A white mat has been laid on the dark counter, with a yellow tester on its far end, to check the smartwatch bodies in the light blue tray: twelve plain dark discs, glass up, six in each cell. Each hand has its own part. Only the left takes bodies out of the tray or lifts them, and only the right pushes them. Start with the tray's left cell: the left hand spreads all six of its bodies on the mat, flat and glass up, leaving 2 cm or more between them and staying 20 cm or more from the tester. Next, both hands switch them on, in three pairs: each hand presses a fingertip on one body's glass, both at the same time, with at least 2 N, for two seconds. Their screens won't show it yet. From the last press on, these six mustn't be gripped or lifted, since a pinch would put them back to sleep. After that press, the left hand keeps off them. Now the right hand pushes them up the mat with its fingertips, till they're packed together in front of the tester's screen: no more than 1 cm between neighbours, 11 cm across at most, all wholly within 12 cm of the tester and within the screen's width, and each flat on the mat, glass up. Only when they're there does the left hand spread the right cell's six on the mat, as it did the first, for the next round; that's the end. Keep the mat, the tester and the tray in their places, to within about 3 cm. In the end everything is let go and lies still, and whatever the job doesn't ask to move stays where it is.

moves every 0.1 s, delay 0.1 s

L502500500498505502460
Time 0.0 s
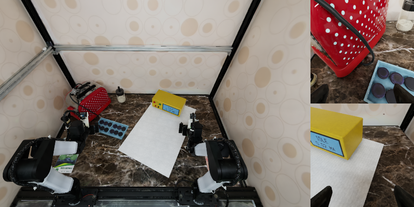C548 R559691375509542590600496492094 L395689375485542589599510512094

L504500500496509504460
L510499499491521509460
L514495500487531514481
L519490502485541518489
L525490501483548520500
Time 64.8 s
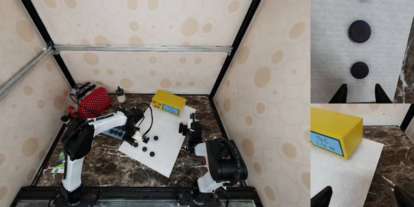C548 R559691375509542590600496492094 L468701348510599489458494409038

L442492548503500497500
L439493552504501497500
L440495554504503497500
L440500553503504498500
L439505551501505498500
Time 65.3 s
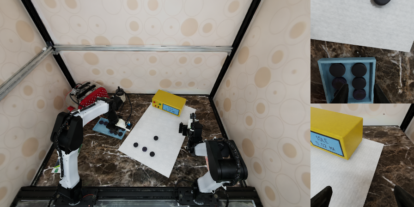C548 R559691375509542590600496492094 L441697367513599493468497405036

L439507548500505499500
L441506546500504499500
L456511535500505499500
L471516523499506499500
L489523510498506499500
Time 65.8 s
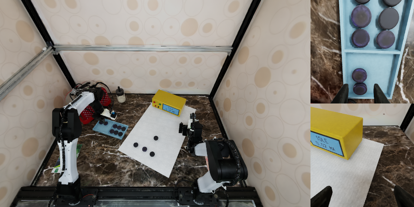C548 R559691375509542590600496492094 L415698386513599495473499404036

L500525506499506499500
L506522505501505498500
L506520506502505498500
L506517507502504498500
L506512508502504498500
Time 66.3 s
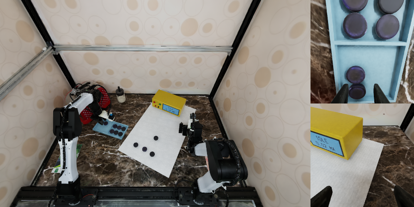C548 R559691375509542590600496492094 L412703386513599491470496405036

L507511508502504498500
L507511507502504498500
L507511507502503498500
L507511507502503498500
L506510506501503499500
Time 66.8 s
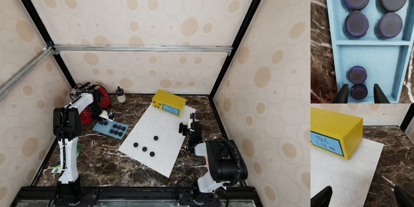C548 R559691375509542590600496492094 L412704386513599493469497405036

L505508503
L505503502
L503498502
L502497501
L501497501
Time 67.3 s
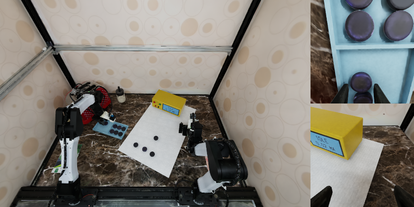C548 R559691375509542590600496492094 L413707387513599493467497406036

L501497501
L501498501
L500498501
L500498501
L500498501
L500498501
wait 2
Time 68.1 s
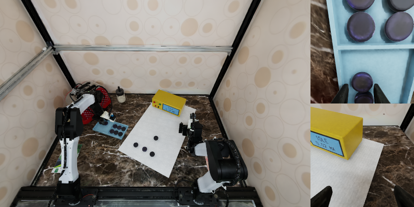C548 R559691375509542590600496492094 L414706388513599493467498406036

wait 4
L501502497
L502505497
L502508497
L501510497
L500510498
L499508499
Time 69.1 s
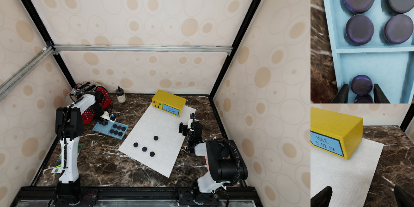C548 R559691375509542590600496492094 L414707387513599492466497406036

L500507499
L500506499
L499506498
L499505498
L499505498
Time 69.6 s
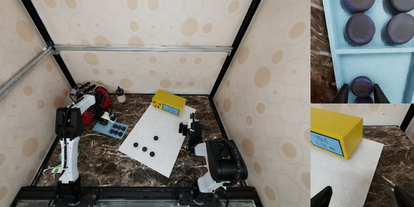C548 R559691375509542590600496492094 L414708387513599493466498406036

L500503499
hold
hold
hold
hold
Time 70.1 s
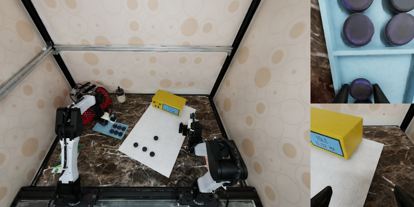C548 R559691375509542590600496492094 L414709387513599493466498406036

hold
hold
L499501500500499500485
L499501500500499500485
L499501497499500500492
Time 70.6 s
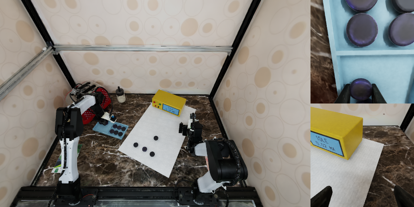C548 R559691375509542590600496492094 L415709388514599494467499406029

L498501496498500500494
L498501496498500500494
L498501496498500500494
L499491497498500500504
L500481499
L504474498
L507468501
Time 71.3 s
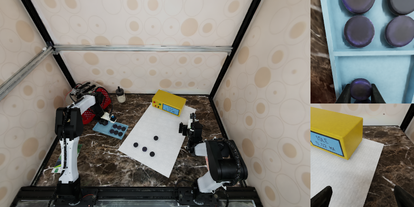C548 R559691375509542590600496492094 L415709387514599493467498406028

L527472497
L547476492
L572479487
L585478484504500499500
L589477485505499498500
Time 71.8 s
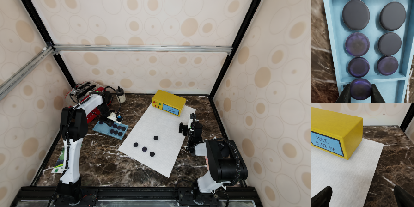C548 R559691375509542590600496492094 L430705381512598487465492407028

L589477489507497496500
L588479491507495495500
L589479493507494495500
L592481496507494494500
L592489493504495495500
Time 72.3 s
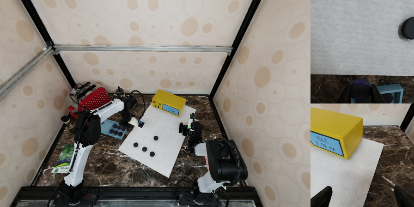C548 R559691375509542590600496492094 L465701372512599489462495408028

L575505489500495496500
L558514489499495498500
L532516493499495498500
L516514503500495498500
L508509509502496497500
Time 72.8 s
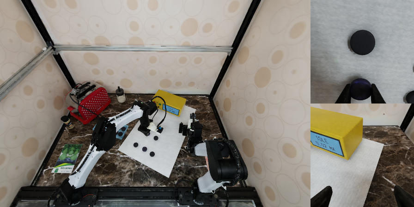C548 R559691375509542590600496492094 L491706364513599489462495408028

L506508510503497496500
L505506509502498496516
L505502509502499496516
L506499510503499497512
L506500513504499497500
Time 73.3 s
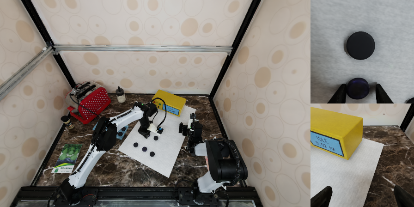C548 R559691375509542590600496492094 L491709363513598487464493407042

L506500513504499497500
L506500513504499496500
L506500513504499497500
L504500510503499498500
L503499506
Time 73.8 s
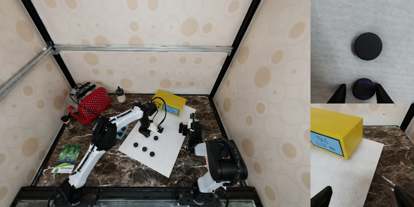C548 R559691375509542590600496492094 L492709366515598490465496406043

L501499502
L500499500
L499499498
L498499498
L498499498
L499499498
L498499498
L499499499
L499499499
L499487499
L499475500
L497461501
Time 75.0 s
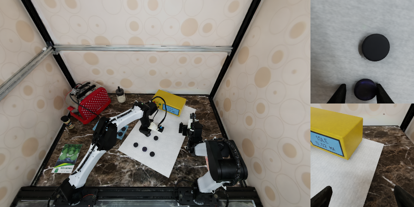C548 R559691375509542590600496492094 L493708367516598491466497406043

L495452501
L473466502499500503489
L451483503498500507489
L424497507498501511493
L412488516503502510500
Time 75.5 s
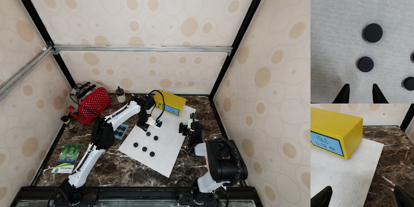C548 R559691375509542590600496492094 L486699369513599491468496405033

L410477524508503508500
L413474529511505506500
L415478529511506507500
L415485526509507508500
L414487524508507509500
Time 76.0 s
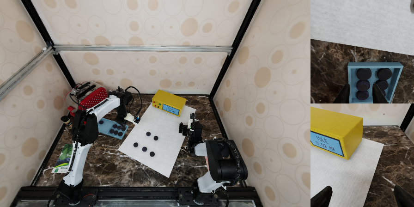C548 R559691375509542590600496492094 L448698378501600493473494404033

L413487524508507510500
L414488523508507510500
L417490523508507510500
L436498518506508508500
L454505514506508507500
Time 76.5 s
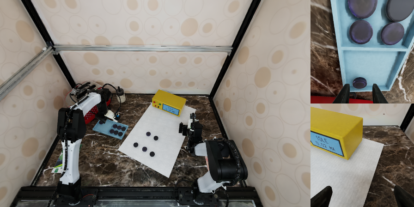C548 R559691375509542590600496492094 L413699387489599498474495404033

L478513508504508504500
L493518504503507502500
L500512505503506501500
L501509505503504500500
L502503505502504500500
